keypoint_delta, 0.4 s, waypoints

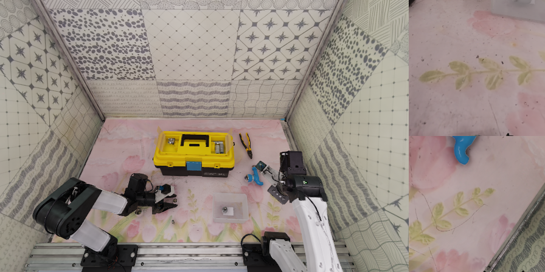R 291 677 327, 20 89 42, 67 -44 60, 54. L -133 846 341, 86 49 15, 17 -1 -98, 43. Camera 873, 0 76 65, 100 0 0

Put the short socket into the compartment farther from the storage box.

R500500500503498503497502498 L502502501498504497496503506
